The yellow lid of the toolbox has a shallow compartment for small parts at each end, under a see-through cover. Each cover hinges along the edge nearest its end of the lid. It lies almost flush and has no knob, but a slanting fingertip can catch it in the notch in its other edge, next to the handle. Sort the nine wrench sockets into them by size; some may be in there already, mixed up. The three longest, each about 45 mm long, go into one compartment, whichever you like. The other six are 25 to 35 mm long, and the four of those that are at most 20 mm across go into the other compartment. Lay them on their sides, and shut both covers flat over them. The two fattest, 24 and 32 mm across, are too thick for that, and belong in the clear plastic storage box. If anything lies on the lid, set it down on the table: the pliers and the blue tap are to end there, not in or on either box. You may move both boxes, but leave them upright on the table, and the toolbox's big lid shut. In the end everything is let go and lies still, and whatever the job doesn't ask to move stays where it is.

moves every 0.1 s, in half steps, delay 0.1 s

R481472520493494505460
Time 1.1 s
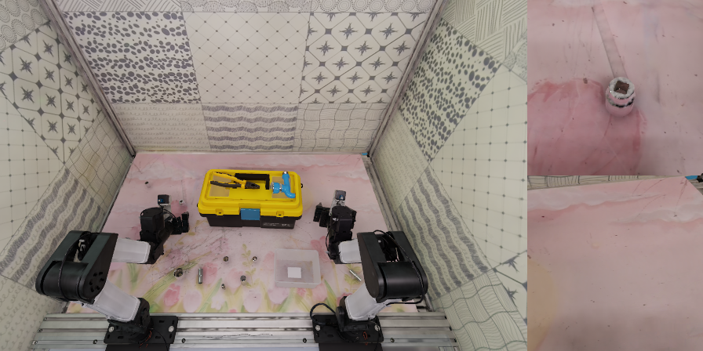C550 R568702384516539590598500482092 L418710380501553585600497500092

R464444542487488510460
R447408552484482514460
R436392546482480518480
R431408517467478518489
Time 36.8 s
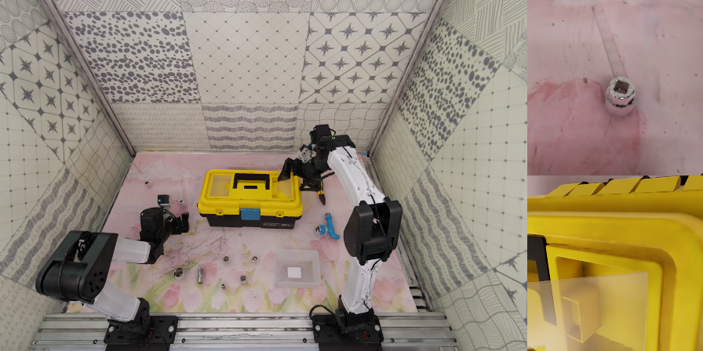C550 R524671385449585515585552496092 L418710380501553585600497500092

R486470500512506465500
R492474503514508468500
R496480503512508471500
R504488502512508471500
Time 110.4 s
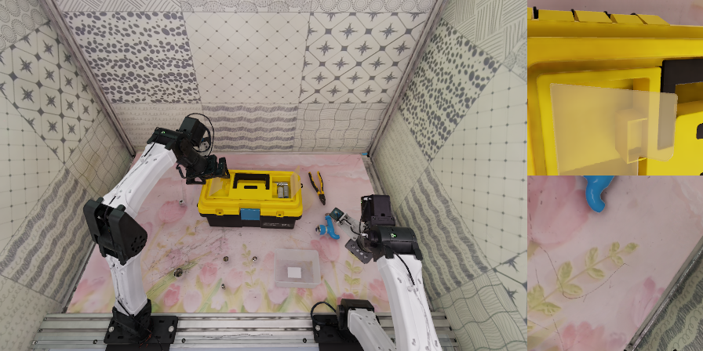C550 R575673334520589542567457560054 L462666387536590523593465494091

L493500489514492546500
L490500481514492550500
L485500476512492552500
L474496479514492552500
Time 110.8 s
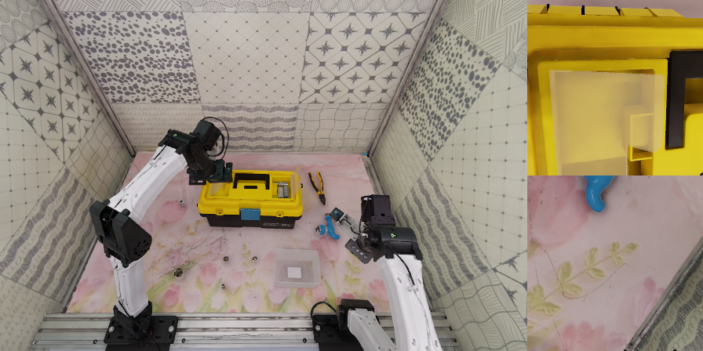C550 R575673334520589542567457560054 L464667384517594529598484493091

L468490484516490552500
L459490493509492539500
L449490502503492527500
L441490507498492516500
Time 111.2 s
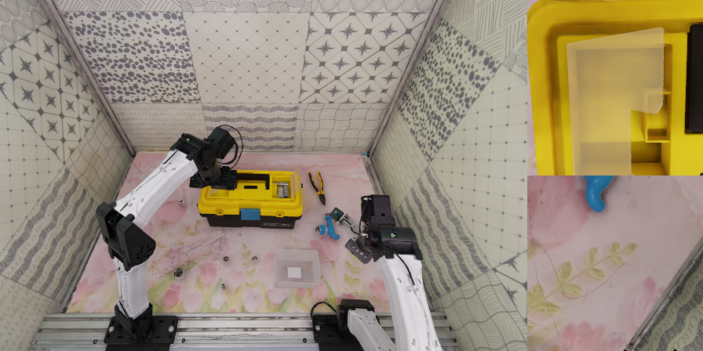C550 R575673334520589542567457560054 L463667380498594533600505493091

L433490508494494513500
L431488505493496511500
L435482504491500509500
L437482500493502507500
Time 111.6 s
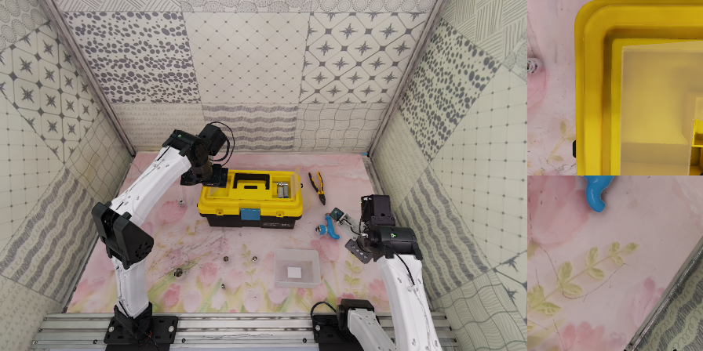C550 R575673334520589542567457560054 L455665382494595531600508496091

L442484497495502505500
L454490494495502505500
L463488491498504504500
L469486490
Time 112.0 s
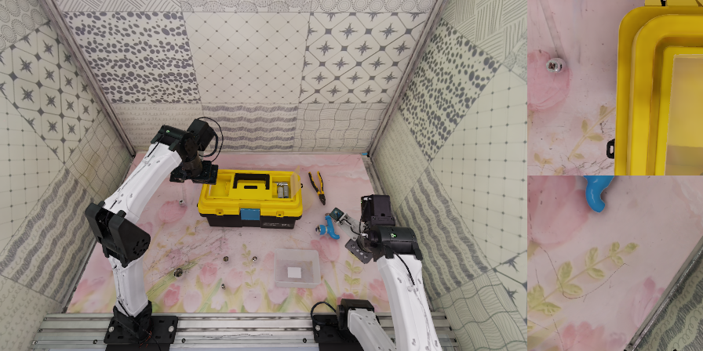C550 R575673334520589542567457560054 L447664383492595529599510497091

L469484490
L473484491
L475486491
L473486491
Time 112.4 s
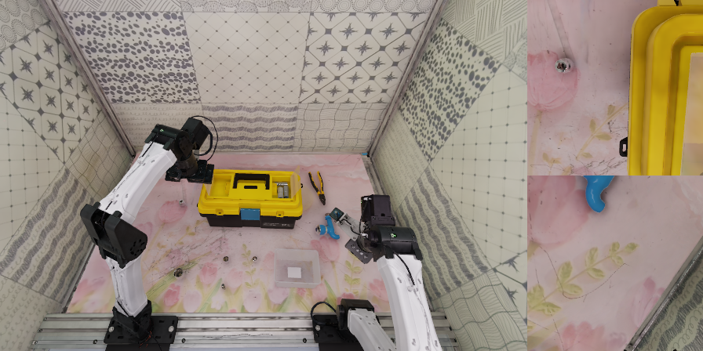C550 R575673334520589542567457560054 L444663383492595529599510496091

L477488491
L479488491
L483488490
L485490490
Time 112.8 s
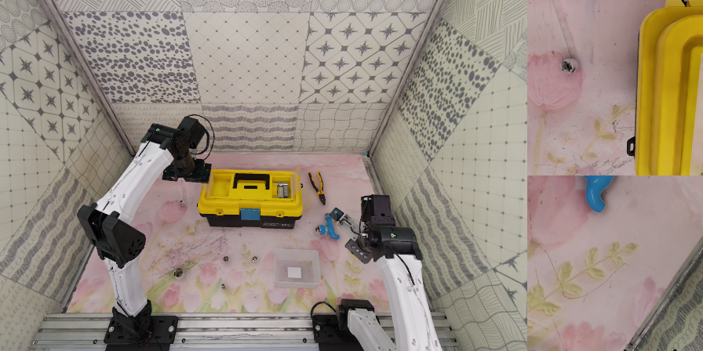C550 R575673334520589542567457560054 L442662383492595530599510496091

L485490490
L487490490
L487490490
L487490490
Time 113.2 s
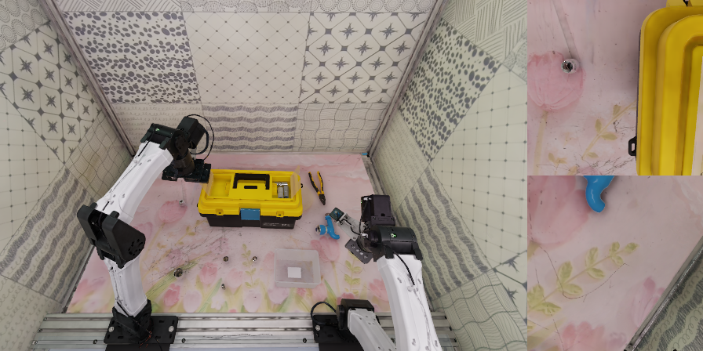C550 R575673334520589542567457560054 L442662383492595529599510496091

L489490491
L493494493
L496498498
hold
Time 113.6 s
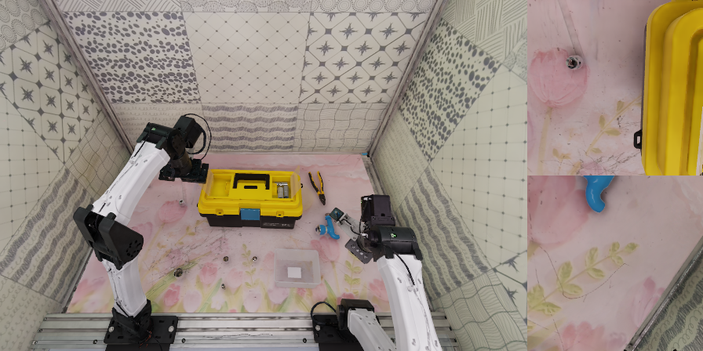C550 R575673334520589542567457560054 L440661382492595529599510495091

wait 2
L516478502506500499500
L532454502512500498500
L505428489525496491500
L475424477534492486500
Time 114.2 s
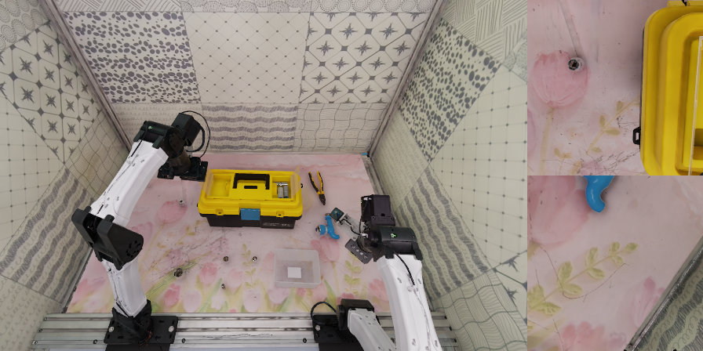C550 R575673334520589542567457560054 L441656381493594533599509495091

L441462488534486488460
L427478519542482487460
L442494547540484489467
L462518574537488495488
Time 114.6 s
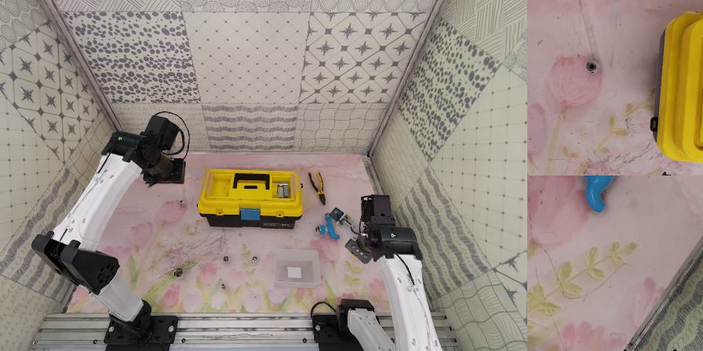C550 R575673334520589542567457560054 L431651375494589545600505503049

L476530592535492496494
L474536595534492498500
L482514578531494498500
L480508576532494500500
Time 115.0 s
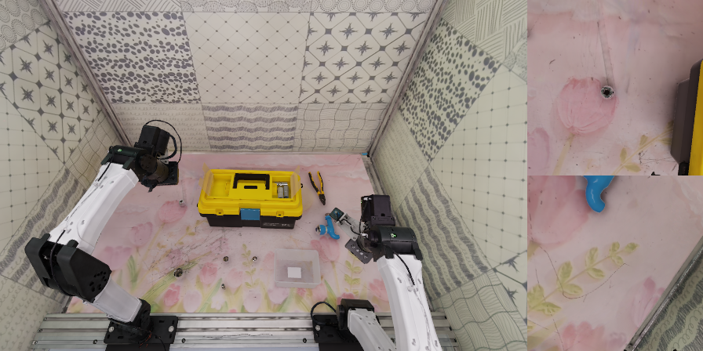C550 R575673334520589542567457560054 L424660383492585552599504510040

L476512578534492500500
L466532580532490502500
L474520565526492501500
L473514567530492502500
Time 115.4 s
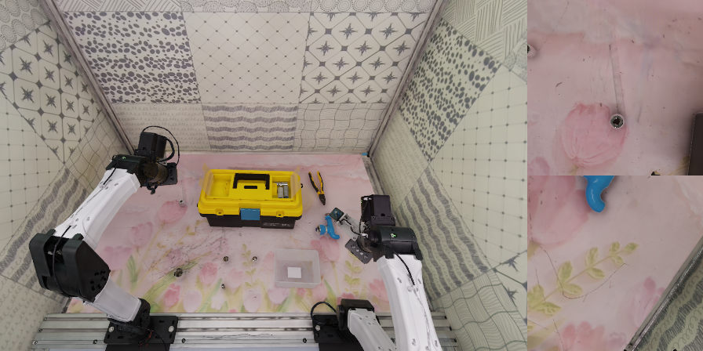C550 R575673334520589542567457560054 L419666390489581558599504514040

L471522573530490504500
L460544574528488504500
L470528563524490503500
L468534564524490503500
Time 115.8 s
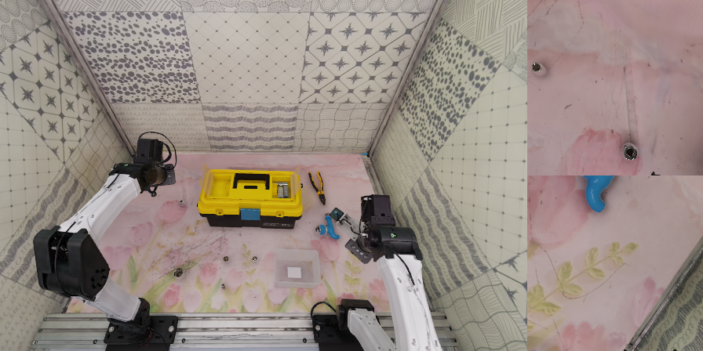C550 R575673334520589542567457560054 L414672396484575564598504519040

L463538566526488503500
L453552567526486505500
L465540554520488505500
L463536554522488503500
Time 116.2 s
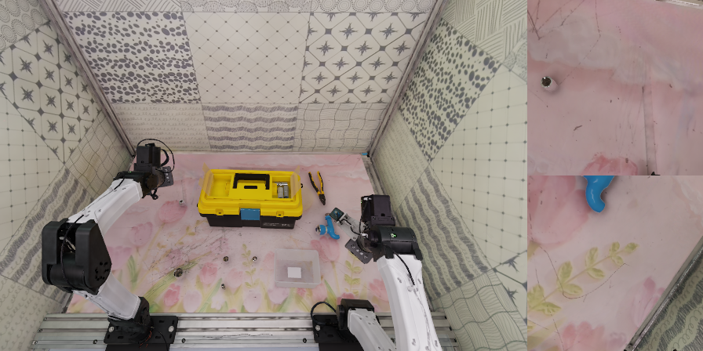C550 R575673334520589542567457560054 L407680401479571568597504526040

L459534553526486503500
L445550553528484504500
L458542543522488505500
L458540541522486505500
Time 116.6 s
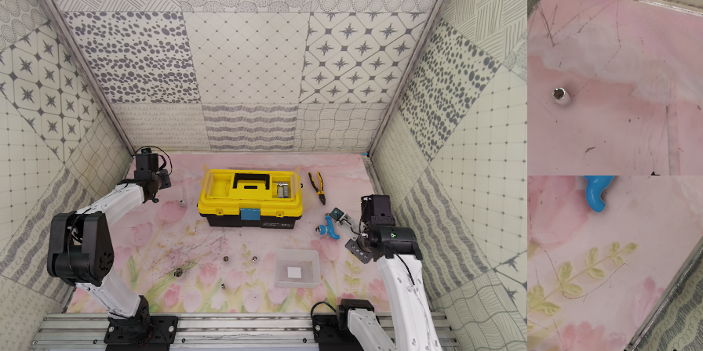C550 R575673334520589542567457560054 L400688405473566570594504533040

L455532541528486506500
L447538538528484504500
L454540530522486503500
L462530527522488503500
